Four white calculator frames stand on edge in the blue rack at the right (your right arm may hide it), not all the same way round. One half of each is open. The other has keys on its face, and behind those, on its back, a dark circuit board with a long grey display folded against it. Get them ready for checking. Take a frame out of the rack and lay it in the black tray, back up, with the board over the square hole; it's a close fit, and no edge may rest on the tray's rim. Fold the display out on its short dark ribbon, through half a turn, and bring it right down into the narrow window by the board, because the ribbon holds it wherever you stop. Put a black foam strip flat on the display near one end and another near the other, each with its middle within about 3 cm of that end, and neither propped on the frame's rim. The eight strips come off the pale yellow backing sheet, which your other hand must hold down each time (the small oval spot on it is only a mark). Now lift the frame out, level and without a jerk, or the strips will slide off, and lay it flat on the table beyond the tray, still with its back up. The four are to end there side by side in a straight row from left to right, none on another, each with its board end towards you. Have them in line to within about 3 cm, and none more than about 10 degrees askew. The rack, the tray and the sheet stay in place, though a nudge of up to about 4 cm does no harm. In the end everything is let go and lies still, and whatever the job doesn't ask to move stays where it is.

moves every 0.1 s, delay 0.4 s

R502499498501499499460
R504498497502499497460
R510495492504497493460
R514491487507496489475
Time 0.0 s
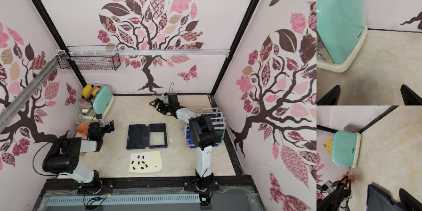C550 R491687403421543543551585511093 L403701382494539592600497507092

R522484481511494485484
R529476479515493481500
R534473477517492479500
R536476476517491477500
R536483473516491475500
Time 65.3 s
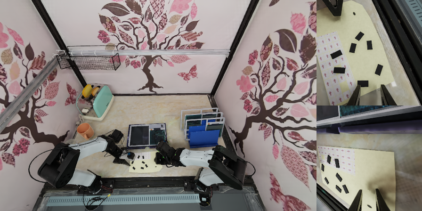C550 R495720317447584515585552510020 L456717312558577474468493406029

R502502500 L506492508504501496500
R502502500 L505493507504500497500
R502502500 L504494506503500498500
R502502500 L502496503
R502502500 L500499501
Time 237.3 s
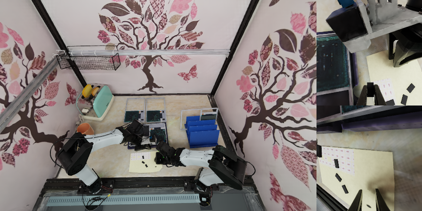C550 R496720317448584515585551509019 L488708337562578493493497400009

R500502500 L517489546503495498500
R501502500 L515490546502494498500
R500502500 L515491544502494499500
R500502500 L514491545502494499500
R500502500 L514492546502494499500
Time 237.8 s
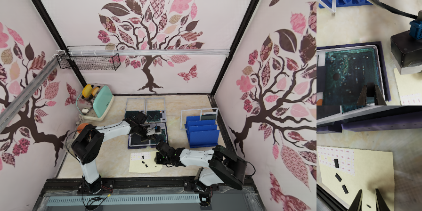C550 R496720317448584515585551509019 L495707352564577497497500400009

R501503500 L513491544502494499500
R500502500 L513494544501494499500
R500502500 L511496541501494499500
R500502500 L509497537501495499500
R500502500 L504504526501496499500
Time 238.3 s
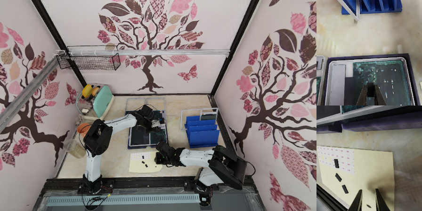C550 R496720317448584515585551509019 L503707368564576502502501400009

R500502500 L500508518501497499500
R501502500 L499509513
R500502500 L500507514502498498500
R500502500 L500503513503498498500
R500502500 L500500513503498498500
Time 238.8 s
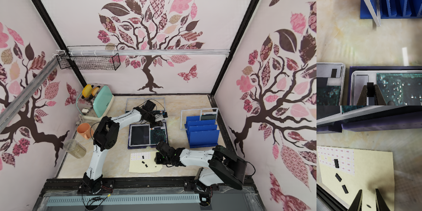C550 R496720317448584515585551509019 L506709377564577504507500400009

R501502500 L499498512503499498500
R501502500 L499498511503499498500
R501502500 L499498511503499498500
R500502500 L499498511503499498500
R500503500 L499499510502499498500
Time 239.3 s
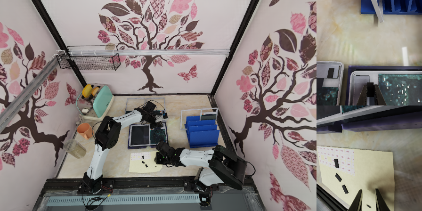C550 R496720317448584515585551509019 L507712378563577505508500400009

R500502500 L500500507
R501502500 L501502504
R500502500 L503503501
R500502500 L503502500
R500502500 L502504499
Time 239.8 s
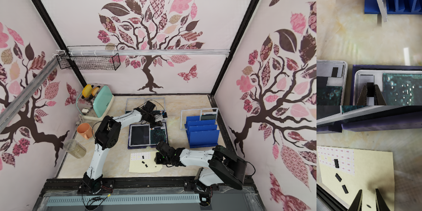C550 R496720317448584515585551509019 L506713380564577506509501400009

R501502500 L501507498
R501502500 L501508497
R500502500 L500507497
R500502500 L500504497
R500502500 L501502497
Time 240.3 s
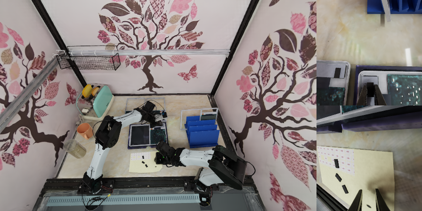C550 R496720317448584515585552509019 L506713381565576508509503400009

R501502500 L500502497
R501502500 L500502497
R501502500 L500502497
R500502500 L501500497
R500502500 L501500498
R500502500 L501500498
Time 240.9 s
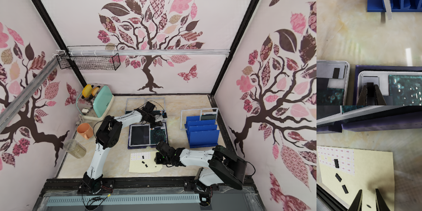C550 R496720317448584515585552509019 L506715381565576508509502400009

R501502500 L501500498
R501502500 L501500498
R500502500 L501499498
R500502500
R501503500
R501502500 L500499499500500500514
R500502500 L500499499500500500514
R500502500 L501497499500500500510
R501502500 L501494499
R501502500 L501490501
R500502500 L501485502
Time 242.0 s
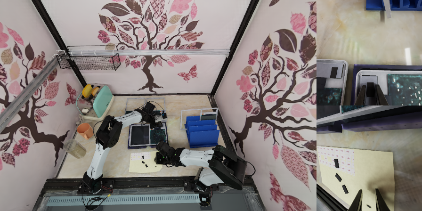C550 R496720317448584515585552509019 L506716381565576507509502400022

R500502500 L501475501
R500502500 L501466500
R500502500 L492467488501506499500
R501502500 L484470476502511499500
R501502500 L482472471503513498500
R501502500 L478477467503515498500
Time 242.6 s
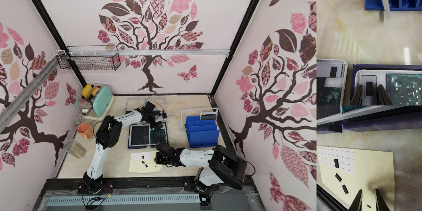C550 R496720317448584515585552509019 L506714380564577506509500400023

R500502500 L476481466503516498500
R500503500 L474485464502517499500
R500502500 L475484462503518498500
R501502500 L475484460503519498500
R501502500 L476484460503519498500
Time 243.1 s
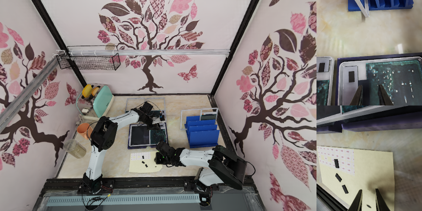C550 R496720317448584515585552509019 L500711369564577496496498400023

R501503500 L478485459502520498500
R500502499 L479486457502521498500
R500502499 L481487459501519498500
R501502500 L482488456501520498500
R501502500 L484487453501521498500
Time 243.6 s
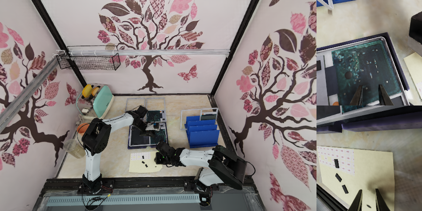C550 R496720317448584515585552509019 L491710355562577483475498403023

R501502500 L486488456501519498500
R501502500 L489488453500520498500
R500502500 L492488450500521498500
R500503499 L494489454499520498500
R500502499 L494489452499520499500
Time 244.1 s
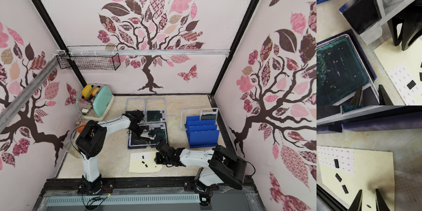C550 R496720317448584515585552509019 L484710341557577470455498411023

R501502500 L494490451499520499500
R501502500 L493490453499518499500
R501502500 L493492457498517499500
R501502500 L494495464499515499500
R501502500 L494497468498513500500
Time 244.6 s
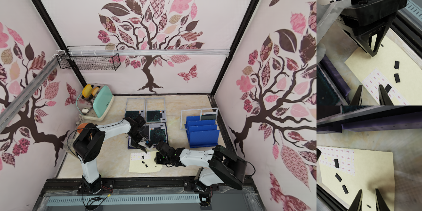C550 R496720317448584515585552509019 L483709325549576458435499424023

R501503499 L494495474498510500500
R500502499 L495497483499507500500
R500502499 L495500489499504500500
R501502500 L495502491499503500500
R501502500 L497503492
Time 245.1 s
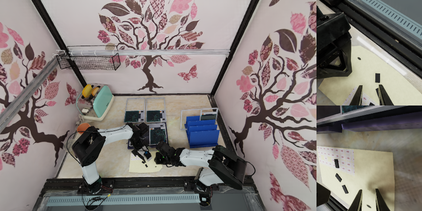C550 R496720317448584515585552509019 L482711313541576449423498436023

R501502500 L498504494
R501502500 L498505494
R500502500 L498506494
R500502499 L498505494
R500502499 L498503494498502500500
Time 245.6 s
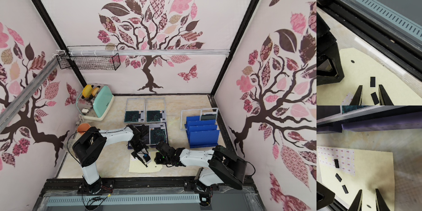C550 R496720317448584515585552509019 L481713311540576448422499438023

R501502500 L498501494498502500500
R501502500 L498499494498502501500
R501502500 L498499494498502501500
R501502500 L498499494498502501500
R501502500 L498498494498502501500
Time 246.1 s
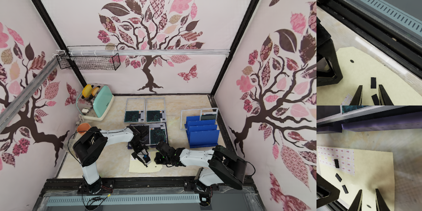C550 R496720317448584515585552509019 L481715311541576449422500438023

R501502499 L497498495
R500502499 L498498496
R501502499 L499498498
R501502500
R501502500
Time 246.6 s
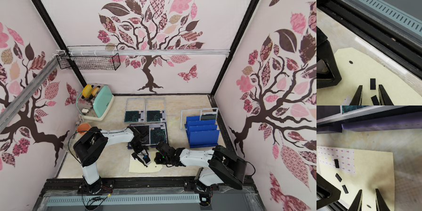C550 R496720317448584515585552509019 L481715310540576448421500439023

R501503500
R501502500
R501502500 L501499502
R501502499 L501499502
R500502499
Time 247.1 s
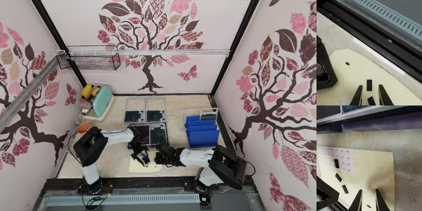C550 R496720317448584515585552509019 L480715309539575446420498440023

R501503499
R501502500
R501502500 L500506500
R501502500 L500510500
R501502500 L500513500
R501502499 L500511500
R501502499 L499511499
R500502499 L499512499
R501503500 L499512499
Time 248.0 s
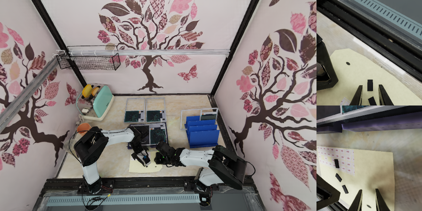C550 R496720317448584515585552509019 L481716310538575446420498440023

R501502500 L499512499
R501502500 L499510499
R501502500 L499509498
R501503500 L498508498
R501502500 L498507498
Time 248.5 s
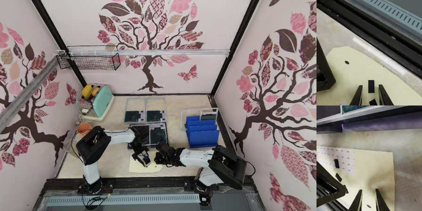C550 R496720317448584515585552509019 L481719310539575446420498440023

R500502499 L498506498
R500502499 L499505498
R501502499 L498505498
R501502500 L498505498
R501502500 L499504498
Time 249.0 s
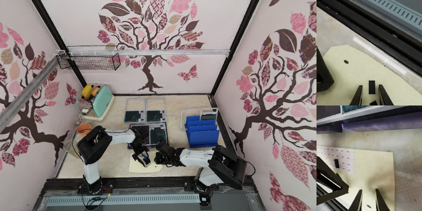C550 R496720317448584515585552509019 L481720310539575447420498440023

R501502500 L500502499
R501502500
R501503500
R501502499 L500501500500500500485
R501502499 L500501500500500500485
